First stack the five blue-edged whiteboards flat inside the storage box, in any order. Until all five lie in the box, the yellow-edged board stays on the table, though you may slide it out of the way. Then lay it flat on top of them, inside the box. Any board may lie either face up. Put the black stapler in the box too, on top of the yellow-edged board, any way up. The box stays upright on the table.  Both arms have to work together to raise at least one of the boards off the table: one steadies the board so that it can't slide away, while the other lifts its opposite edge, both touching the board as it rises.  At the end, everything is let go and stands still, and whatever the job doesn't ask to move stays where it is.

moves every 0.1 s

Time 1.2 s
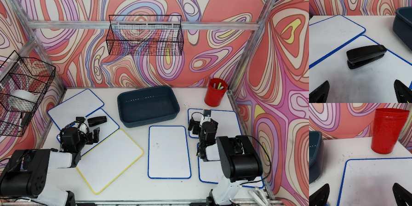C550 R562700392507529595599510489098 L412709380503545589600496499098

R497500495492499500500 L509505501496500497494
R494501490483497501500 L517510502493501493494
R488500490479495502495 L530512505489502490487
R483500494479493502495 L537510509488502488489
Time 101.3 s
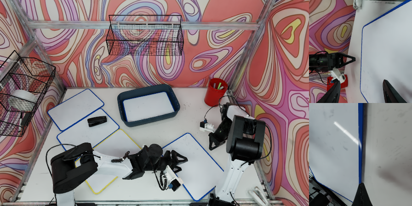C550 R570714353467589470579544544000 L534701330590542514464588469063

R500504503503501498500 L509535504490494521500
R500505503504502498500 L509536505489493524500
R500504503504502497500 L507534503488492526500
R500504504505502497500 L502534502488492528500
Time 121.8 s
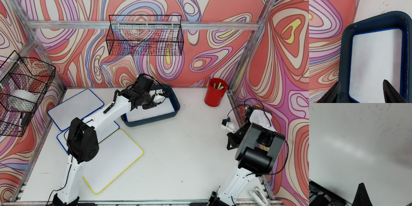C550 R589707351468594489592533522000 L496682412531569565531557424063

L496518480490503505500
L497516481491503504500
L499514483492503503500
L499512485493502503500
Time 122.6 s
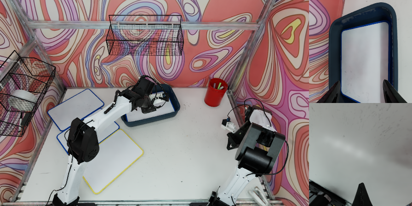C550 R589707351468594489592533522000 L495687407530577557526550418063

L499499501
L500498502
L500497502
L500497502
L500497502
L501497501
L501497501
L501497501
L500498502
L500498502
L500498501
L501498501
L501498501
L489501501500498500500
L476505501498496501500
L464509499496494503491
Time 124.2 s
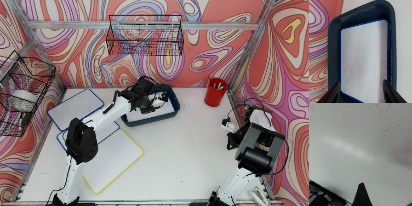C550 R589707351468594489592533522000 L492687406529578556527550418061

L454513500494493503491
L451517499493492504495
L452521495492492504493
L454522491492493504493
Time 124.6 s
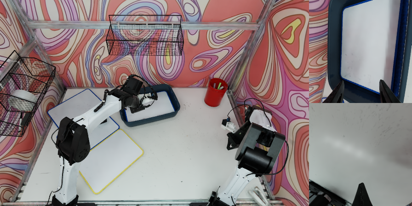C550 R589707351468594489592533522000 L477689406521581555533547418050

L455522488491494504500
L455521486491493504494
L455520485491493504494
L456522482490493504500
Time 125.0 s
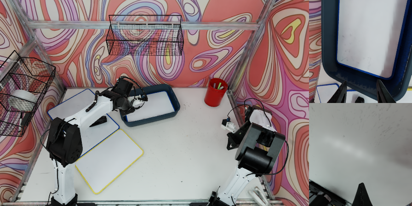C550 R589707351468594489592533522000 L464693403515585551538543418043

L456523479490493503493
L456524477490493503493
L457524476490493503500
L459522475490493503493
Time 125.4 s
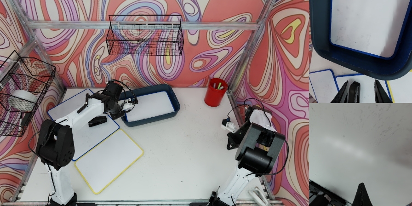C550 R589707351468594489592533522000 L450697398508588546543538419035

L460523473489494502493
L460524471489494502500
L460524468488493502494
L462525466488493502494
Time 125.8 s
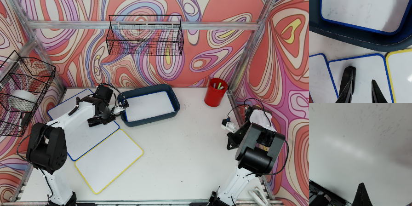C550 R589707351468594489592533522000 L437701391503591540549534420027

L464524465488493502500
L465525463488493501493
L466525461488493501493
L467525460488493501500
